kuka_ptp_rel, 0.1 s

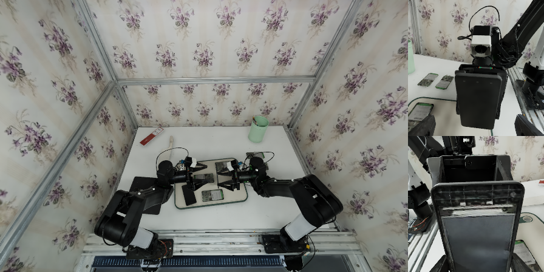R joints 24 94 32 48 -64 -4, 252 -20 164, 1 99 -11, 99 -2 -13, 57. L joints -20 86 29 55 65 -7, 257 47 209, 9 -100 -2, -98 -9 15, 78. Camera -123 60 899, 67 -2 -75, -4 -100 -1

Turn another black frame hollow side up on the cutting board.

R: PTP_REL {A1 -0.26, A2 0.55, A3 4.27, A4 -12.49, A5 2.20, A6 -7.51}
R: GRIP(52.2)
L: PTP_REL {A1 -0.25, A2 -1.81, A3 1.70, A4 -7.92, A5 -3.04, A6 2.61}
L: GRIP(77.7)
